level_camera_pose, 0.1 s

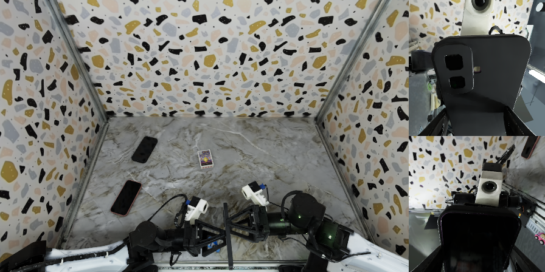R 80 605 211, -99 11 -1, 11 99 9, 75. L 54 617 185, 97 -23 -2, -23 -97 -1, 60. Camera 889, 1 76 65, 100 -1 0
R520651303401511499511599509075 L514654296597477498477403499060

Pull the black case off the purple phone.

R520652302401511499511599510050 L514653297598478498478402500060
